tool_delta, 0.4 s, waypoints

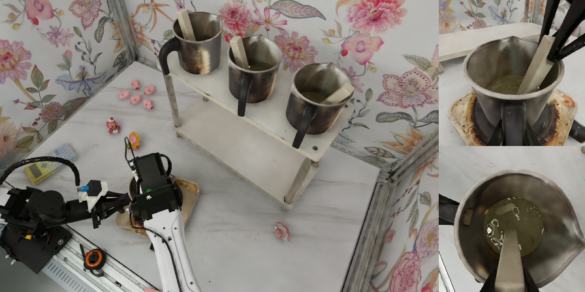R -171 711 297, -28 88 39, 82 0 58, 23. L -268 753 309, 89 30 35, 37 0 -93, 18. Camera 880, 0 84 55, 100 0 0

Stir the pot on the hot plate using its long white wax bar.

R499503502498511500477 L498499501501498501482
